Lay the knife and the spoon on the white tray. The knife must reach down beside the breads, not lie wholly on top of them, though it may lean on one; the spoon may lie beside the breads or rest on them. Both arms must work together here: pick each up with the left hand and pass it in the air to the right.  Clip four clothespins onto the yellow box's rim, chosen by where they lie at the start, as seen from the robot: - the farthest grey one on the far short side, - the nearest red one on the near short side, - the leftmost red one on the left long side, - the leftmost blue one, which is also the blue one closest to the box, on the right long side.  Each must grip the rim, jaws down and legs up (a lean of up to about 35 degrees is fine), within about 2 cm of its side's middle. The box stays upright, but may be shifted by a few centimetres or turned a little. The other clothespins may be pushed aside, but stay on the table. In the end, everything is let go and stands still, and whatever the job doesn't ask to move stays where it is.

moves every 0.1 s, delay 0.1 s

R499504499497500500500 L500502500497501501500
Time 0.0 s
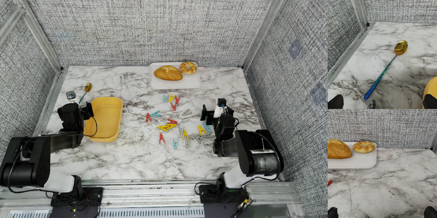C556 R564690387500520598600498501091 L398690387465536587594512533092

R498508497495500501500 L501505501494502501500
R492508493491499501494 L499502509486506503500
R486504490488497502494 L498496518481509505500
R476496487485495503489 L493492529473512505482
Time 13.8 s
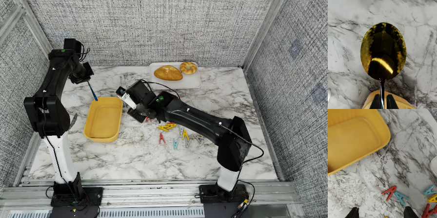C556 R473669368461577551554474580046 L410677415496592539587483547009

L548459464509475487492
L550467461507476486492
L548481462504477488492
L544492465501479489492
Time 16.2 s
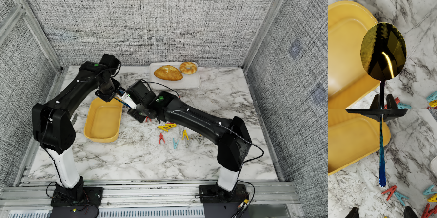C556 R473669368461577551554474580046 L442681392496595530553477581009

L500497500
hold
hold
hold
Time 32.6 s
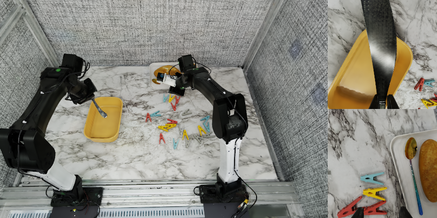C556 R509688409458582539524469592036 L426670382509593536580472553010

R462458446500525505505 L541509512487473487491
R463459446501524507500 L537513512488476490491
R463462447502522508505 L528513508490481494491
R462463450503521509500 L522511505492485496491
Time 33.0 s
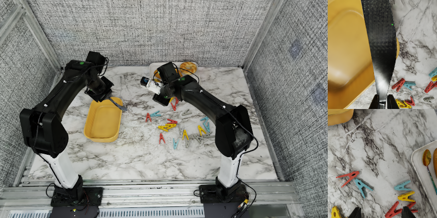C556 R493678389461581543540473587042 L441678388513596523562474574010

R462471457503517507500 L512501503496490498491
R464479463503513506500 L506494503499494499491
R473487476503510503500 L500488501501496499491
R479488485503508502500 L499487500502497500491
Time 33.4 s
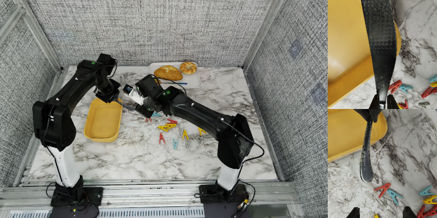C556 R477672372459579546548476584044 L446684389514597517555478580010

R488488496504507502500 L498487499
R492490502504506501500 L498487499
R497492505504505500500 L498487499
R499492506504504500500 L498487499
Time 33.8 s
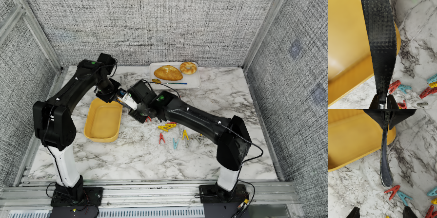C556 R473672367460579547551477583044 L446683389514597517554478581010

R499491506504503501500 L498488500
R499490506504503501500 L498491499
R499490506504503501500 L498493499
R499490506504503501500 L498494499
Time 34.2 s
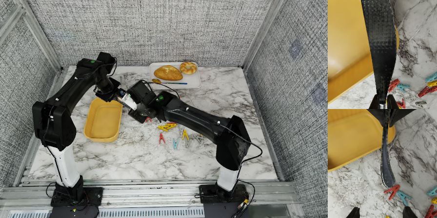C556 R473672368460579547551476583044 L446682389514597517553478581010

R498490505503502501500 L498494500
R498492503503502501500 L498494500
R498496502 L499494500
L499496500
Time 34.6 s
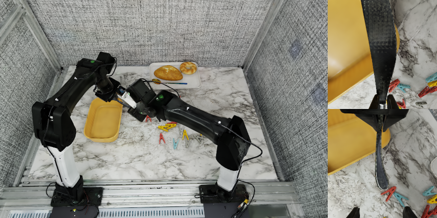C556 R472669369461577550553474581044 L446681389514597518553477581010

hold
hold
hold
hold
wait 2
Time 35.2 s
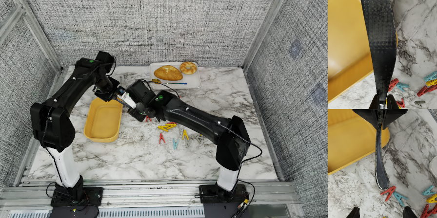C556 R472670369461577551554474580044 L446680389514597519553476581010

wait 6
R498502502500498500500
R495504504
R491511509500496500500
R488516514499494500500
R486519517500493500500
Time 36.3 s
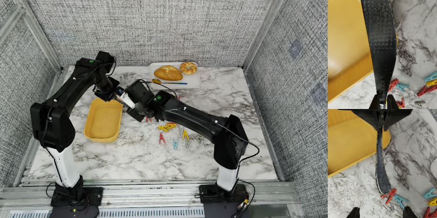C556 R471671370461577551553474580044 L446680389514597519553476581010

R486519519500493500500
R489515517500494500500
R490512515500494501500
R494506510500496501500
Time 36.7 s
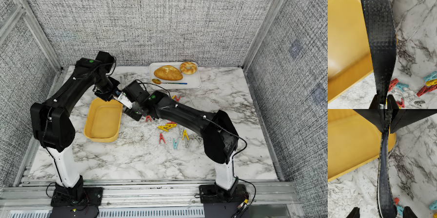C556 R466680375460578548549474583044 L446680389514597520553476581010

R497503507500497501500
R498499504
R499498503
R500498503
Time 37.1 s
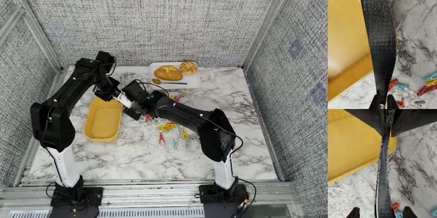C556 R465681377459578547547474584044 L446680389514597519553476581010

R501500502
R501500502
R501500502
R500500501500499500460
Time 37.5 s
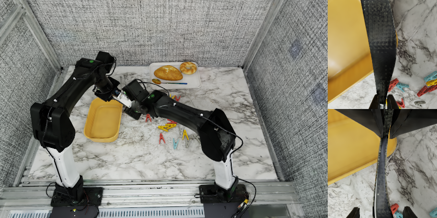C556 R465681377459578547547474585044 L446680389514597519553476581010

R499500500500499500460
R499500500500499500478
R499500499500500500479
R499500499500500500479
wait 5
L501500501499500499536
L501500501499500499536
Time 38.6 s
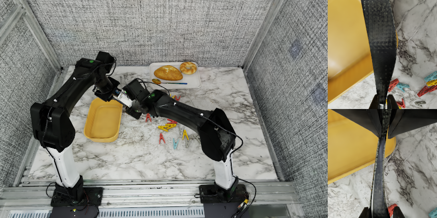C556 R465681377458578547546474585022 L446680389513597519554477581014

L501500500499500499526
hold
R500497500
R500497500
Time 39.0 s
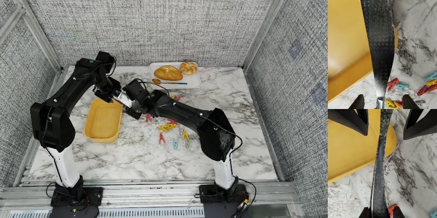C556 R465682378459578547546474585022 L446680389514597519554476581044

R501497500
R501497501 L498498498
R501498500 L497496496498501501500
R500497500 L495486498
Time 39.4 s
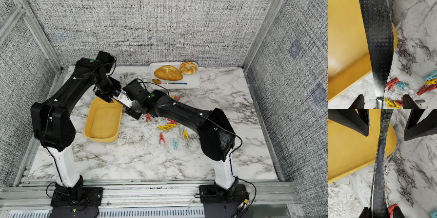C556 R465682378459578547546474585022 L446680389514597518554477581044

R500498500 L494476500
R503498502501498500490 L494478502499502501500
R505499502501496499490 L492484500499503502500
R517502511501491496490 L493495497498506503500
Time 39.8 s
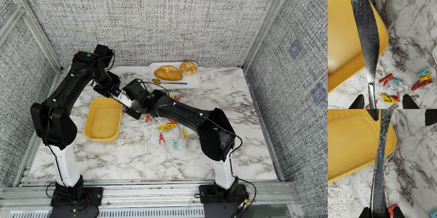C556 R465682377459578546546474585022 L446673391515597520554475581044

R530504520501488494490 L495500496498510504500
R549507533501485492490 L497499497500518507500
R560510539502483491490 L499495500503526509500
R564512540502480491490 L506501500505540512500
